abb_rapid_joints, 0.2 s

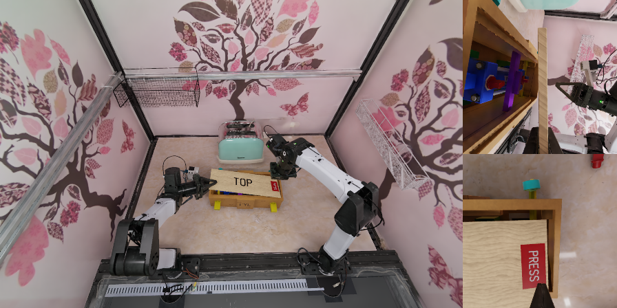R joints 30 101 96 -77 6 33, 314 -145 179, 17 -1 -99, -7 -100 0, 0. L joints -1 78 32 15 63 -67, 302 147 166, 36 -90 -23, 17 -18 97, 6. Camera -128 71 888, 64 -1 -77, -2 -100 -1
T_ROB_R: MoveAbsJ [30.2,100.6,95.8,-77.3,5.7,33.1], vmax, fine, tool0;
T_ROB_R: g_MoveTo 0.0;
T_ROB_L: MoveAbsJ [-1.3,78.4,32.1,15.1,63.4,-67.4], vmax, fine, tool0;
T_ROB_L: g_MoveTo 5.6;

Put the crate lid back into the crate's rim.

T_ROB_R: MoveAbsJ [30.0,99.9,90.8,-72.4,5.5,32.9], vmax, fine, tool0;
T_ROB_L: MoveAbsJ [-1.5,81.9,34.0,18.3,63.0,-67.4], vmax, fine, tool0;
T_ROB_L: g_MoveTo 0.0;
